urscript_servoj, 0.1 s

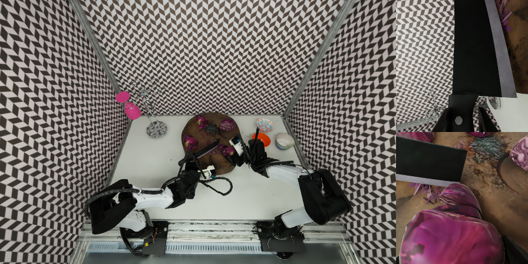R joints 20 86 38 11 -19 -15, 357 -119 105, 59 56 -58, 69 -73 0, 83. L joints -60 80 25 42 -54 89, 288 86 177, 98 -9 -16, -15 17 -97, 31. Camera -112 46 882, 62 2 -78, 1 -100 -2
servoj([0.3439, 1.5026, 0.6603, 0.1998, -0.3367, -0.2540]) # right
rq_move(32) # right
servoj([-1.0520, 1.3896, 0.4394, 0.7257, -0.9350, 1.5464]) # left
rq_move(170) # left

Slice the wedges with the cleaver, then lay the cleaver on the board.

servoj([0.3492, 1.5009, 0.6612, 0.1815, -0.3486, -0.2526]) # right
rq_move(60) # right
servoj([-1.0895, 1.4213, 0.5078, 0.8854, -0.9778, 1.5831]) # left
rq_move(255) # left
